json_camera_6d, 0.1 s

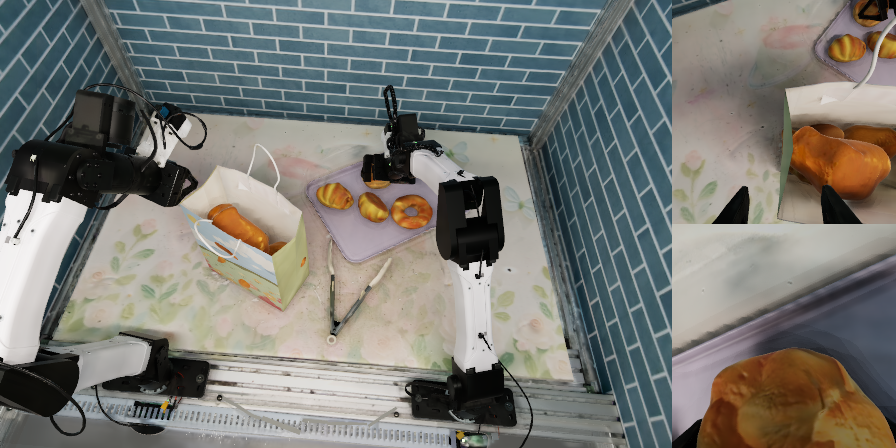R 117 -133 1095, -28 6 96, 96 2 28, 93. L -268 -76 713, 25 -4 97, 90 38 -22, 44. Camera 884, 2 -53 -85
{"right": {"position": [0.117, -0.133, 1.095], "rotation": [0.004, -0.998, 0.059, 0.960, 0.021, 0.281], "gripper": 0.093}, "left": {"position": [-0.268, -0.076, 0.713], "rotation": [0.358, -0.924, -0.134, 0.899, 0.380, -0.219], "gripper": 0.044}}

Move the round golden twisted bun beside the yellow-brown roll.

{"right": {"position": [0.130, -0.144, 1.050], "rotation": [0.003, -0.998, 0.059, 0.959, 0.020, 0.281], "gripper": 0.093}, "left": {"position": [-0.268, -0.076, 0.713], "rotation": [0.360, -0.923, -0.134, 0.898, 0.382, -0.220], "gripper": 0.045}}
